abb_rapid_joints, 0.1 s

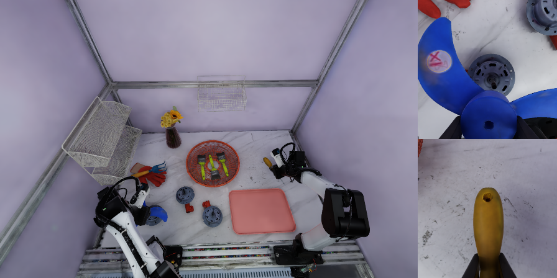R joints -4 92 52 -13 -19 -23, 397 -276 75, 59 28 -76, 42 -91 -1, 20. L joints 43 51 52 -80 17 56, 139 367 150, 34 -9 -94, -26 -97 0, 51. Camera -109 88 906, 66 -1 -75, -1 -100 0
T_ROB_R: MoveAbsJ [-4.3,91.8,51.7,-13.1,-18.9,-22.5], vmax, fine, tool0;
T_ROB_R: g_MoveTo 20.1;
T_ROB_L: MoveAbsJ [43.5,51.4,52.4,-79.7,16.9,56.4], vmax, fine, tool0;
T_ROB_L: g_MoveTo 51.0;

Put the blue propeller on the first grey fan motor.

T_ROB_R: g_MoveTo 0.0;
T_ROB_L: MoveAbsJ [36.0,49.5,48.8,-74.1,14.6,47.9], vmax, fine, tool0;
T_ROB_L: g_MoveTo 9.7;
